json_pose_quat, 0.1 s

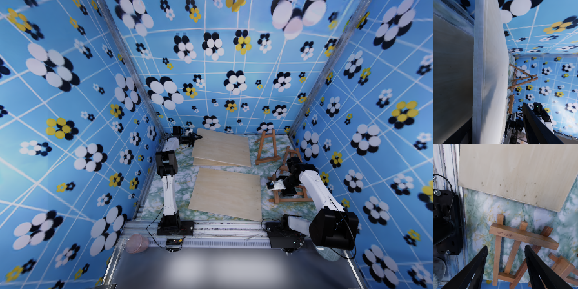R 180 -292 120, -3 20 -98, 100 9 -1, 60. L 577 211 126, 30 -90 -31, 4 -31 95, 53. Camera -114 48 905, 64 3 -77, 1 -100 -3
{"right": {"position": [0.180, -0.292, 0.120], "rotation": [0.078, -0.672, -0.734, -0.063], "gripper": 0.060}, "left": {"position": [0.577, 0.211, 0.126], "rotation": [0.577, 0.802, 0.105, 0.114], "gripper": 0.053}}

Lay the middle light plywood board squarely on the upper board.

{"right": {"position": [0.179, -0.291, 0.120]}, "left": {"position": [0.581, 0.217, 0.083], "rotation": [0.480, 0.862, 0.085, 0.141], "gripper": 0.070}}
